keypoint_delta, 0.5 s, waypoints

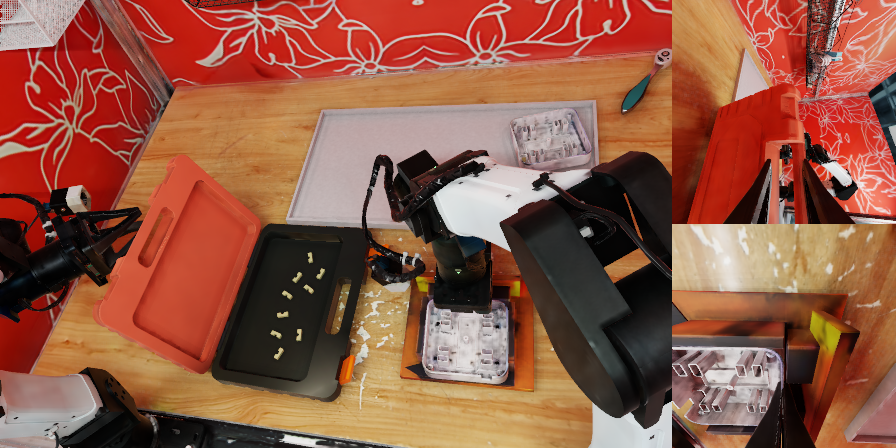R 7 666 335, 1 100 0, 18 0 98, 2. L -423 510 434, 83 13 55, 19 -98 -5, 32. Camera 705, -21 79 58, 97 26 0

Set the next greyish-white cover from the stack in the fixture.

R500503499497500485502500510 L500500500501496500499505500
